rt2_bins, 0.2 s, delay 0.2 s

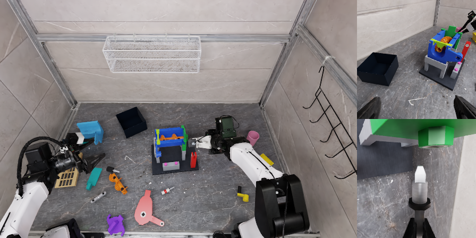R 385 -201 137, 59 29 -75, 78 4 63, 9. L 287 247 216, 65 -72 -24, -74 -67 1, 88. Camera -115 -77 873, 65 1 -76, 1 -100 0

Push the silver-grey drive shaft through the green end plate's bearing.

0 131 130 127 128 125 132 255 128 128 128 128 128 128 16
